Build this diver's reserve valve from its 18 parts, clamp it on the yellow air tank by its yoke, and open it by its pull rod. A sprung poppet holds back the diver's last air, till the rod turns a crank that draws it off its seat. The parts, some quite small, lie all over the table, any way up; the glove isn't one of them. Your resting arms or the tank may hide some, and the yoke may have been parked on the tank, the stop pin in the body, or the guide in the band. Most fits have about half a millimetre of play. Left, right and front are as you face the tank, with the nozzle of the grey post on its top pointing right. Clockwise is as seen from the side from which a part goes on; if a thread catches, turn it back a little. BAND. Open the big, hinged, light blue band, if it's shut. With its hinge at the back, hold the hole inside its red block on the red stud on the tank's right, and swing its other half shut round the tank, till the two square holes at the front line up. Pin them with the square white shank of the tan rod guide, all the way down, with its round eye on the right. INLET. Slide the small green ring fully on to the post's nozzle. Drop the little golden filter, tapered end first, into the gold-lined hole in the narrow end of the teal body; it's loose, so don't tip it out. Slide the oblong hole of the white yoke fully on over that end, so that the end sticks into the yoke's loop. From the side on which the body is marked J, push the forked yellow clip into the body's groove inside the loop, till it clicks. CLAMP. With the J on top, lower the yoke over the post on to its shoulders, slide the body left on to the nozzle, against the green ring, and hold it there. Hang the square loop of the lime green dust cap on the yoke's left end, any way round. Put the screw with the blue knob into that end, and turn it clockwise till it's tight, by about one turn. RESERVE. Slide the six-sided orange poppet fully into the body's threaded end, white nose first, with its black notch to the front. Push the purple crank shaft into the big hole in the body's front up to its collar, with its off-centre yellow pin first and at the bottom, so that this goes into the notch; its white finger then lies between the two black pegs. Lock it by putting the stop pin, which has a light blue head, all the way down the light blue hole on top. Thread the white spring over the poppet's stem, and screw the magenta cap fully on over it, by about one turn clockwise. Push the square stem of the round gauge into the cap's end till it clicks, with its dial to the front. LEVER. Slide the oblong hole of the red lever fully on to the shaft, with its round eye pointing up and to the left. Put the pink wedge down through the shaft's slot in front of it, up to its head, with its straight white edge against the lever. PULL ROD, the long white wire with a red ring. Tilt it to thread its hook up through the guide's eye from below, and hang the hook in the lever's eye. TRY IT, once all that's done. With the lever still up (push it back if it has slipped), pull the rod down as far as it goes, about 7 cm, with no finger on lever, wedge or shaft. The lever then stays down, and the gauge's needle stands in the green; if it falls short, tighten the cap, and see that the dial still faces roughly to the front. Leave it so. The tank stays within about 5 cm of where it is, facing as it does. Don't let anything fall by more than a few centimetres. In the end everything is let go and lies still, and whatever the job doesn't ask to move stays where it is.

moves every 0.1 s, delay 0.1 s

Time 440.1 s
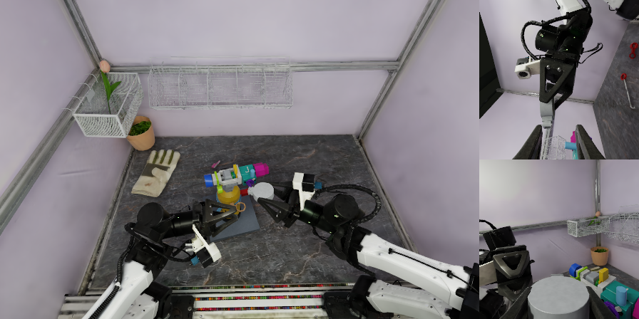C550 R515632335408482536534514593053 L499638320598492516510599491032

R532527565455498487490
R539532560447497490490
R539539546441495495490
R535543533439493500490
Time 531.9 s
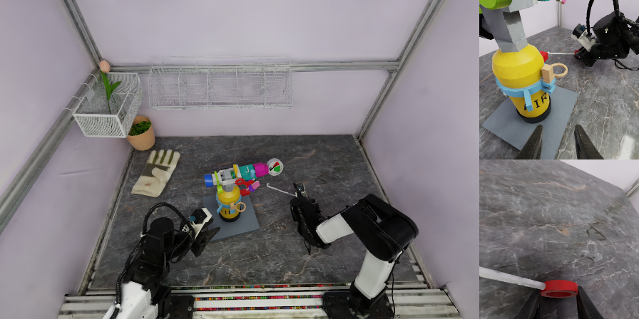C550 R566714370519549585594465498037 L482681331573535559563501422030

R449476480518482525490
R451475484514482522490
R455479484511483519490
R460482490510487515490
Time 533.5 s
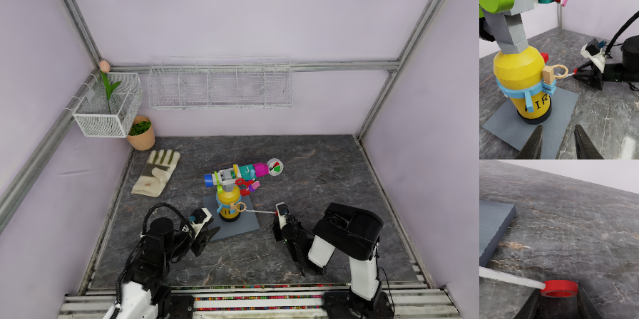C550 R539715357480537591595486527037 L482681331573534559563502422030

R499492503503501503490
R499494502502501502490
R500496502
R500498501
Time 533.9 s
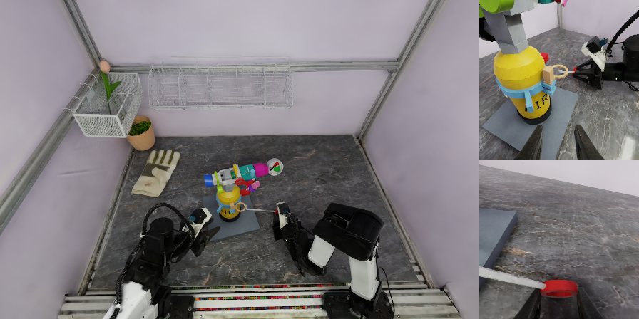C550 R539713357479535591596489526037 L482681331573534559563502422030

R500498501
hold
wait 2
R497499499
R494500498
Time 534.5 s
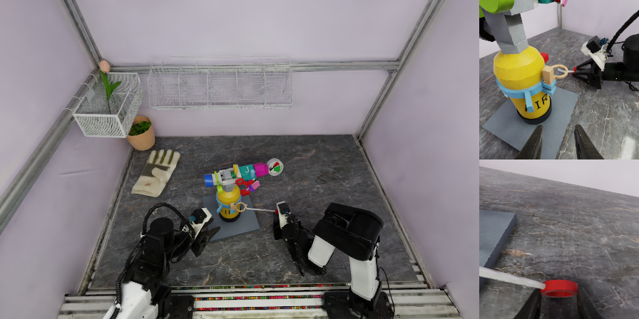C550 R539713358480534592596489526037 L482681331573534559563502422030

R492501497500499500490
R492503497
R496505497
R496505497
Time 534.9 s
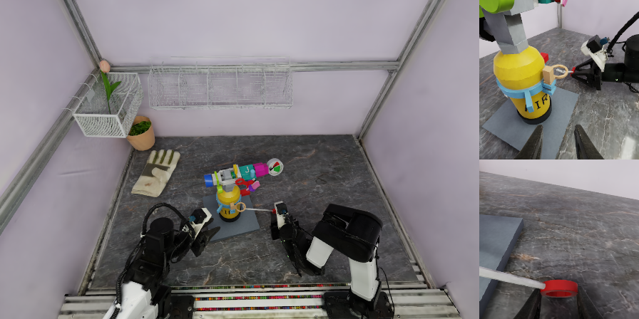C550 R536711357478532592596490526037 L482681331573534559563502422030

R496506496498499498490
R497507497498499497490
R497508497497500499490
R496508497497500501490
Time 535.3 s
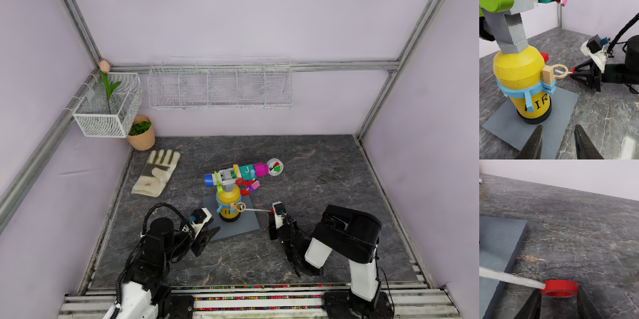C550 R534711357477532592596491527037 L482681331573534559563502422030

R497509497497500500490
R500509497497500499490
R502510497497500498490
R502510497497500497490
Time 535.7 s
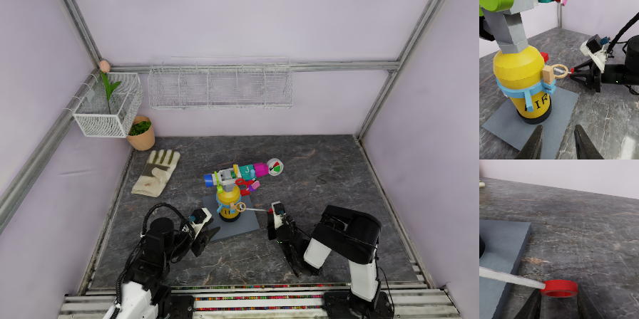C550 R532710357476531592596494527037 L482681331573534559563502422030

R502510497497500497490
R502510498497500497490
R502509498498500497490
R502507499
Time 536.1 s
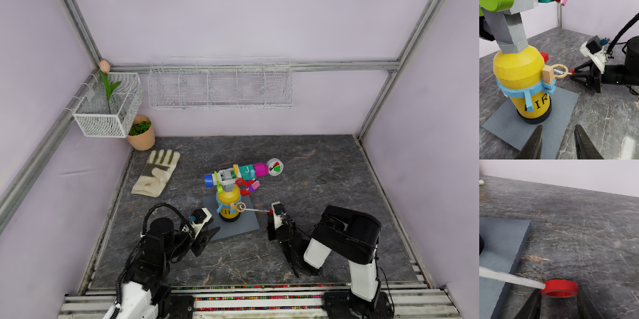C550 R532711356476533592596494527037 L482681331573534559563502422030

R502506499
R501504499
R501502499
hold
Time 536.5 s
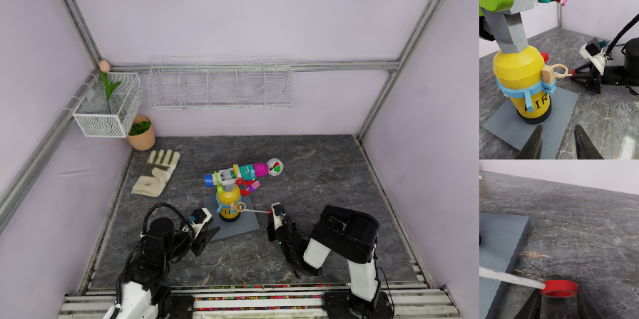C550 R533713356477534591596492527037 L482681331573534559563502422030

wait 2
R499499499499499501490
R497498498498499502490
R494497497497498504490
R491495497497498506490
R489491498498498508490
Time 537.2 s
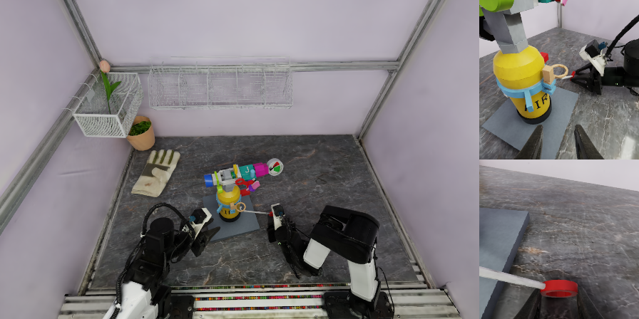C550 R533714355477536590596492527037 L482681331573534559563502422030

R487489498499499508490
R486488499499499508490
R486488499500499508490
R488488500500499508490
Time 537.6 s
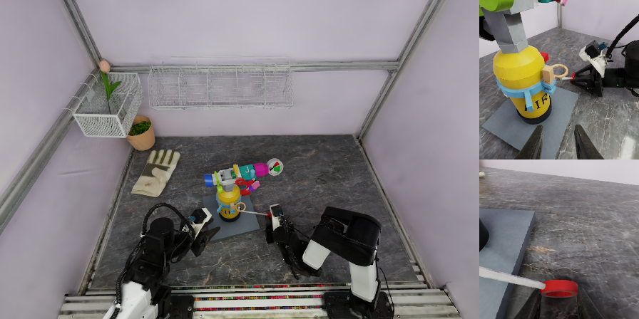C550 R530714354475537589596497528037 L482681331573534559563502422030

R488488500500500508490
R490489501500500507490
R492489501500500506490
R496489502501500505490
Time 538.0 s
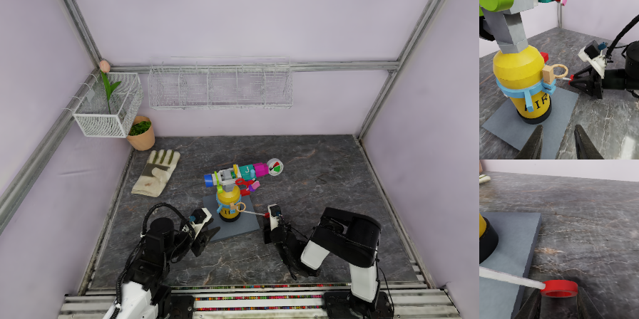C550 R528714353474538589596501528037 L482681331573534559563501422030

R496489502501500504490
R496488502501500504490
R496488502501500504490
R496489502501500504490
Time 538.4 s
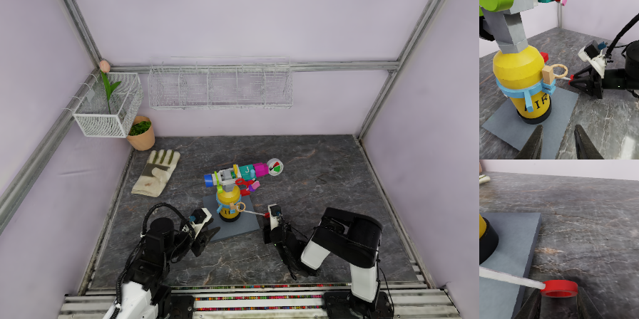C550 R528713353474538589596501528037 L482681331573534559563501422030

R496493502501500503490
R497496501
hold
hold
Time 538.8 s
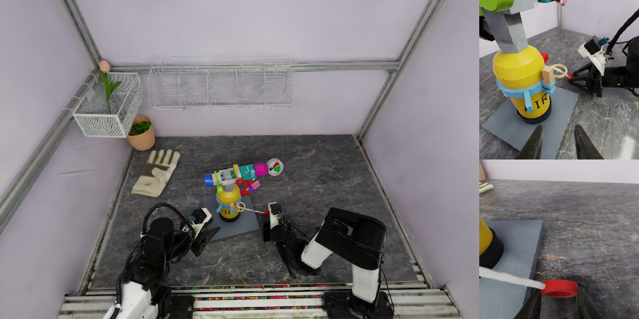C550 R527711354473536589596504528037 L482681331573534559563501422030

hold
R497501499499499502490 L503489508502494501500
R493501498497499504490 L506479516505489502500
R489501497496499506490 L511466521509484501494
R487500497496498507490 L511452527513478498494
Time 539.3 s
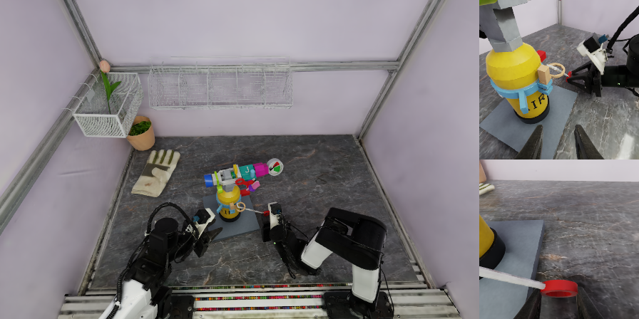C550 R526711354472536589596507528037 L484681331571537560563502423029

R487500496495498508490 L514440526516473493500
R487501496494497507490 L516433525517470488500
R485500495494497508490 L514431521516467482500
R483499494494496509490 L510431519516464477500
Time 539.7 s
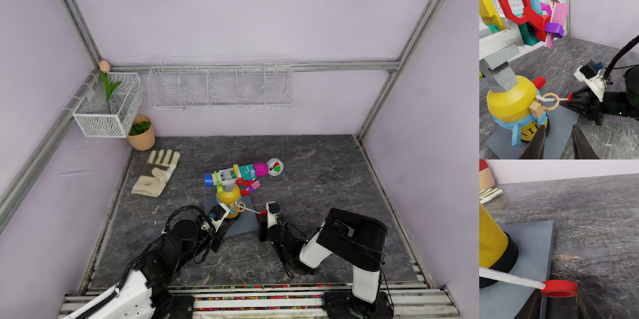C550 R522710353467537587594516529037 L495670333564530571572509431025

R482499493493496509490 L502450518513460476500
R482498493493495510490 L496468518511458475500
R478493493492494515490 L488487520508461479500
R475490492492493519490 L484498520507465483500
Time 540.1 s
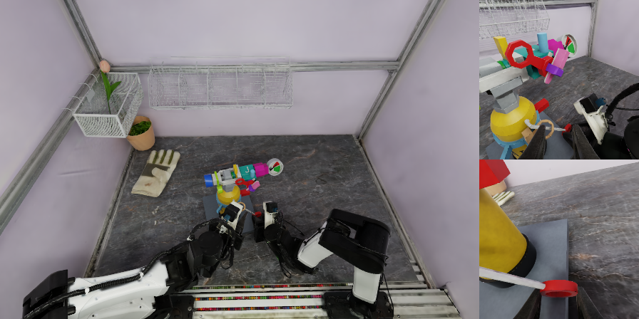C550 R516709352460538583591527531037 L503664335546516587588507453025

R474489491490493521490 L481499520506472486500
R473488490490492522490 L484497520505478487500
R474484490490493522490 L487491514504486489500
R475481491491493522490 L489489508503491491500
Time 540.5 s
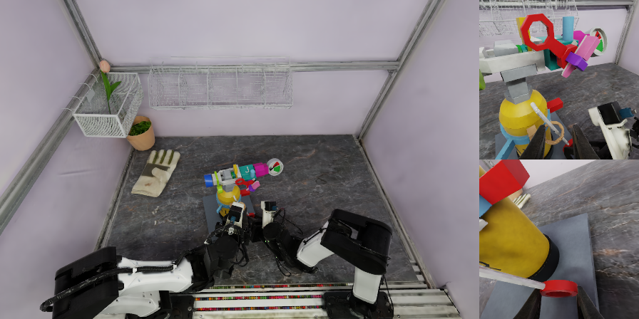C550 R510707349448537577582546533037 L501669340526511596596503474025

R477480492492493520490 L490487505503493492500
R479480493493494518490 L492490503502495494500
R485486496495496513490 L493492503501495495500
R490489498498497508490 L493494503501496496500
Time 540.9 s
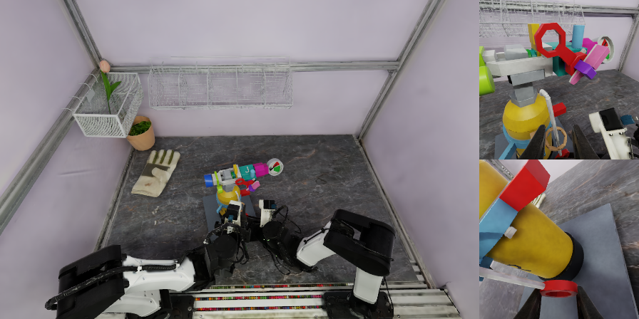C550 R504703347438534571571563532037 L500668341523508597597499477025

R494493499500498505490 L494495502501496497500
R496494500501499504490 L496495502501497498500
R497493500501499503490 L498496501
R497495500 L500497500
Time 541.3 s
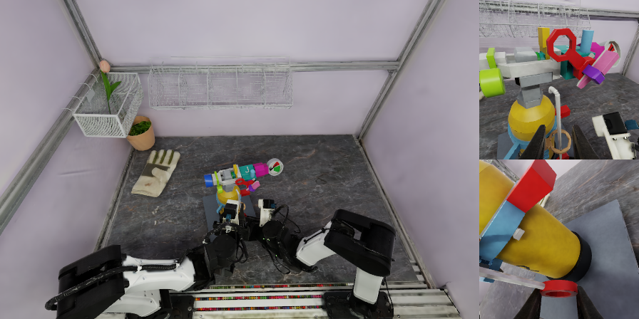C550 R503702346436533570568566531037 L499667342519507598598497481025

R498496500 L501498500
R498496501 L501498500
R499497501 L502498500
L502498500
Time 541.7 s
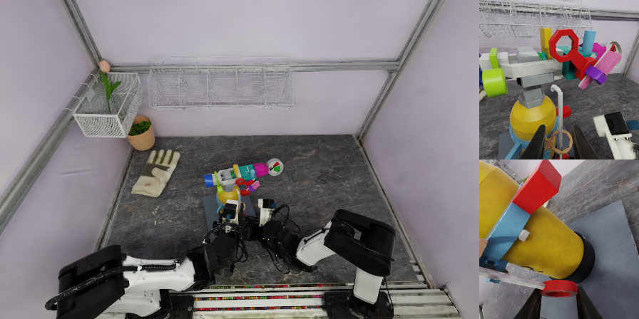C550 R502701346435531569567567532037 L498667342518507598598497482025

L501498500
L501498500
hold
hold
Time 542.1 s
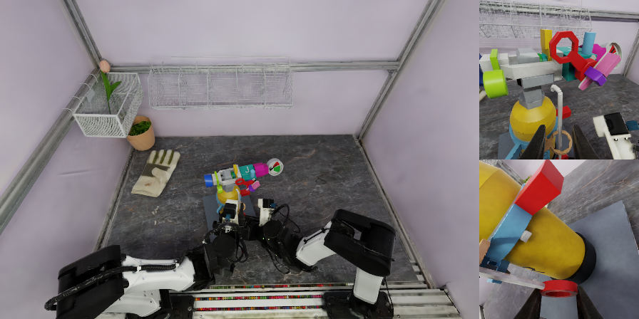C550 R502701346435531569566568532037 L498666342519507598598497482025

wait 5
L502502504
L503504508499498501500
L503504508
L504505509
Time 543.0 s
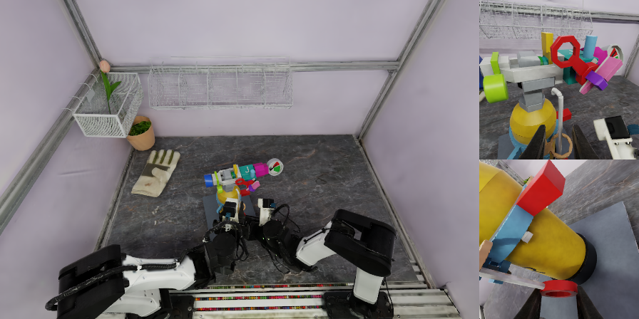C550 R502700346435531569566567532037 L499666343517507598598496483025

L502506509
L502506510
L504506509
L504505509
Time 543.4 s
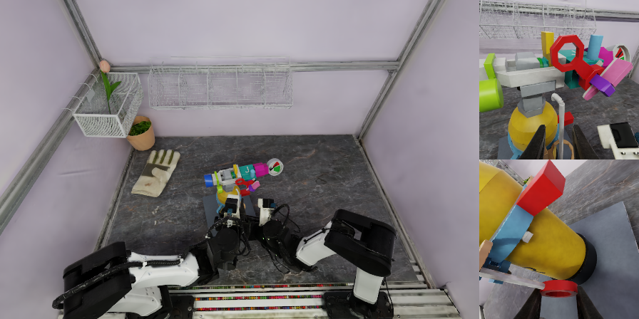C550 R502700346435531569566567532037 L499666346516507599599497485025

L504504508
L504503506
L504503503
L503504502
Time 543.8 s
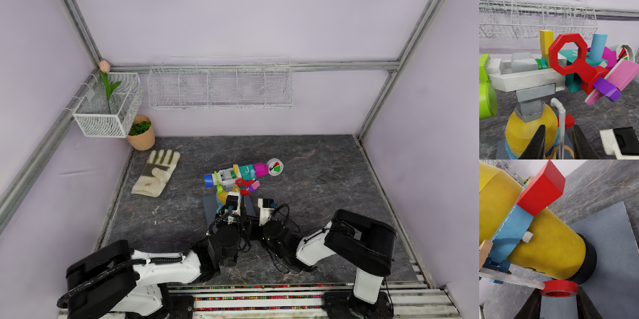C550 R502700346435531569566567532037 L499666348516507598599497484025

L502504502
L502504502
L502504501
L502504501
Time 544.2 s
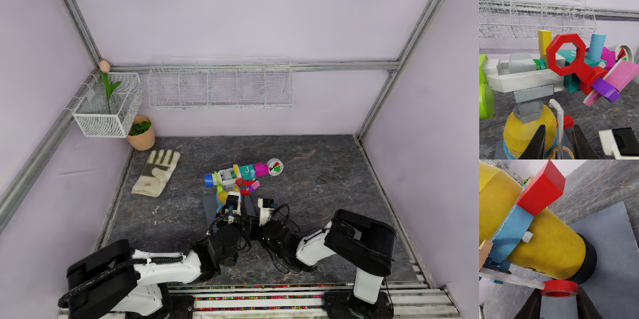C550 R502700346435531569566567532037 L500667348516508598599497484025

L501502501
hold
hold
hold
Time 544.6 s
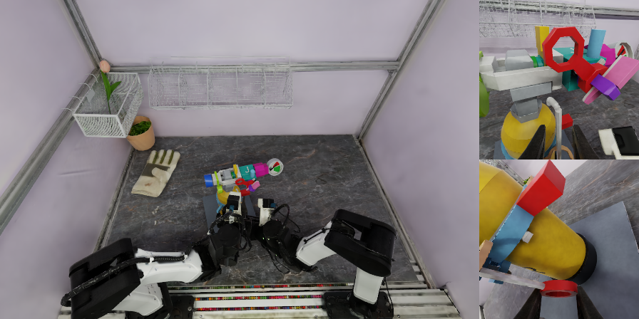C550 R502700346435531569566567532037 L500667348517508598599497484025

hold
hold
L500501500500500500476
L500501499500500500476
L500501500500500500491
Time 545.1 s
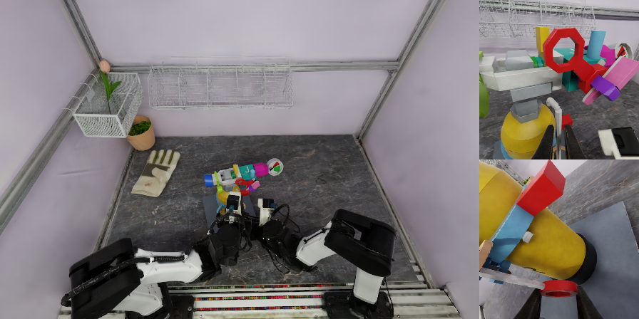C550 R502700346435531569566567532037 L500667348517507598599497484007

L500501499
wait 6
R500501500500500500524
R500501500500500500524
R500501499500500500521
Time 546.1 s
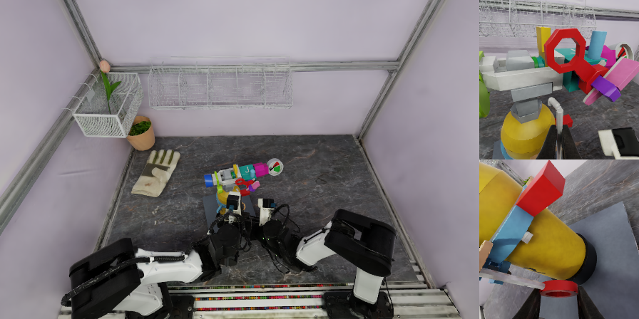C550 R502700346435531569566567532049 L500667348516507598599496484004

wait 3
R506501496
R511502492
R514502490500501499500
R513501490
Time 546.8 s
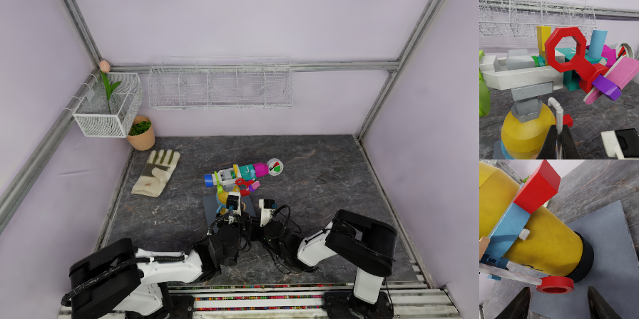C550 R504701345435532569567567532060 L500667348516507598599496484004

R509497491
R508497491
R508497491
R508497491
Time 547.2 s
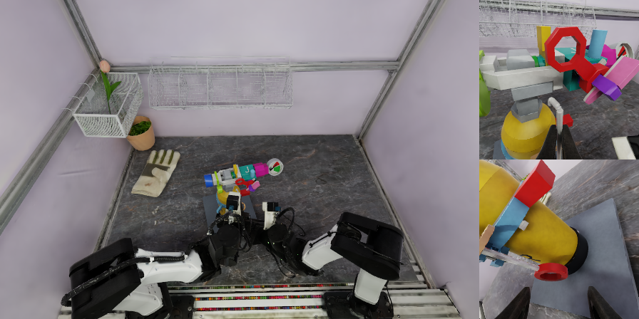C550 R506701343435532569567567532060 L500667348516507598599497484004

R508498491500500502500
R507499493
R505499496
R502498497
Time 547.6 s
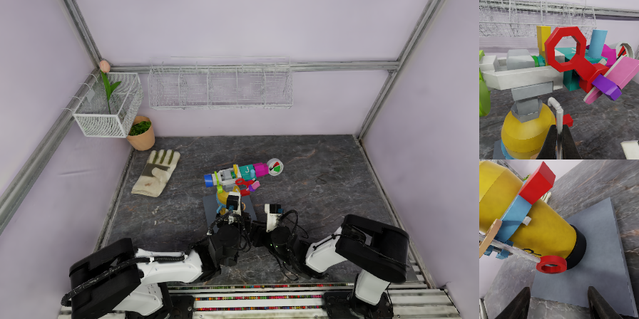C550 R508700341435532569567566532060 L500667348516507598599497484004

R502498497
R502498497
R502499497
R501499498
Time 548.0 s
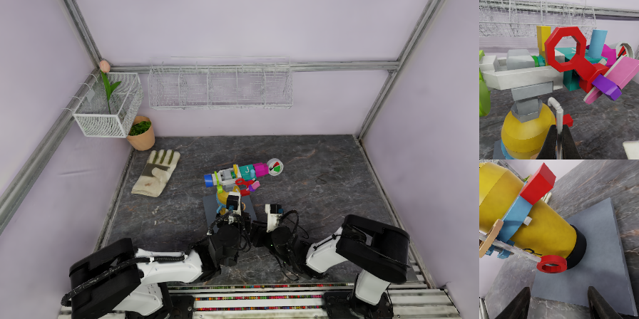C550 R508700341435531569567567533060 L500667348516507598599497484004

hold
hold
hold
hold
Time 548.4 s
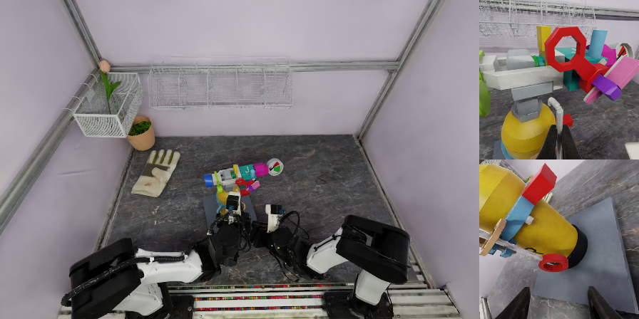C550 R508700340435531569566568532060 L500667348516507598599497484004

hold
R507508501502494491500 L502497497501501503497
R513515502503488482500 L504494493502501506497
R526519503506481474500 L505490493502502507497
R535521503507476468500 L505487493502502505497
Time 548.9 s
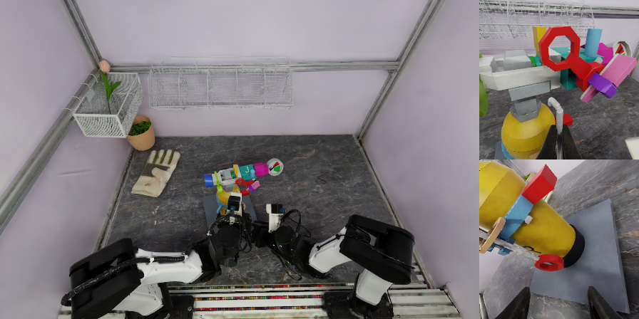C550 R510700341434533567569563537060 L501667347518508598598500482004

R543522496509468466500 L502482496502501504497
R545522489509463466500 L503479497
R545514485510458470500 L505476499502500500497
R542505481511455475500 L505476500502500499497
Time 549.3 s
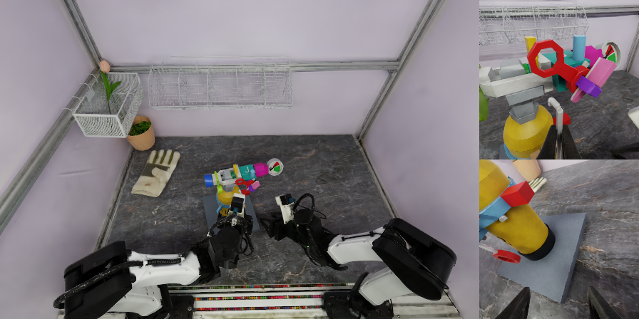C550 R526700347433544559574537556060 L502664346519507598598505480004

R538487485510456484500 L505477500502501498497
R532470490509457492500 L504476500502501498497
R515447497508458501500 L504480499502501498497
R502435498507458508500 L503484499502501498497
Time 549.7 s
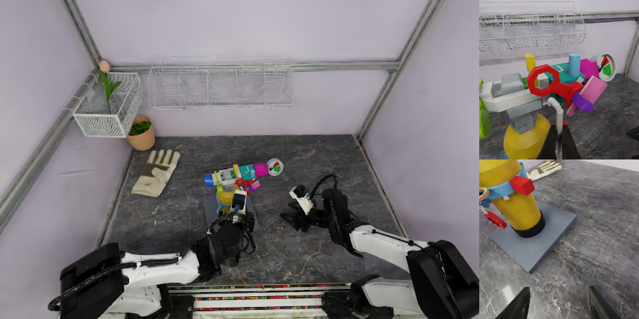C550 R542692351425549545558515580060 L503660346520506598598505480004

R484435486508455515500 L503489499
R474443475508453520500 L502490500
R473462467505458519500 L502491499
R476470469504465518500 L502490500
